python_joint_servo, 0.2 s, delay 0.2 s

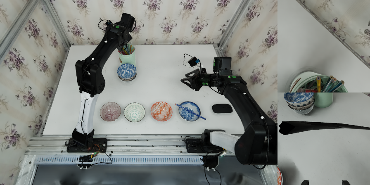R joints -2 65 49 -32 -39 -35, 293 -200 188, 52 62 -58, 76 -65 -1, 37. L joints -24 132 135 -57 -27 -59, 551 145 207, 67 20 -72, 57 -76 32, 17. Camera -179 29 818, 52 1 -85, 0 -100 -1
right.servo_j([-0.029, 1.143, 0.847, -0.566, -0.674, -0.606])
right.gripper.move(0.037)
left.servo_j([-0.420, 2.302, 2.364, -0.997, -0.465, -1.025])
left.gripper.move(0.017)

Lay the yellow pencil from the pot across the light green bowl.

left.servo_j([-0.431, 2.311, 2.326, -0.988, -0.509, -1.038])
